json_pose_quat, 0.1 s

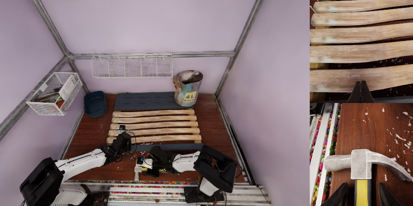R 138 7 17, 0 71 -70, 99 -9 -10, 44. L 302 126 76, 70 -4 -71, -8 -100 -2, 0. Camera -85 -61 878, 65 -2 -76, -5 -100 -2
{"right": {"position": [0.138, 0.007, 0.017], "rotation": [0.290, -0.695, -0.607, -0.252], "gripper": 0.044}, "left": {"position": [0.302, 0.126, 0.076], "rotation": [0.005, 0.923, -0.044, 0.381], "gripper": 0.000}}

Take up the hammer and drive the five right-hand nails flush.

{"right": {"rotation": [0.289, -0.696, -0.608, -0.251], "gripper": 0.000}, "left": {"position": [0.309, 0.129, 0.080], "rotation": [0.004, 0.914, -0.019, 0.405]}}
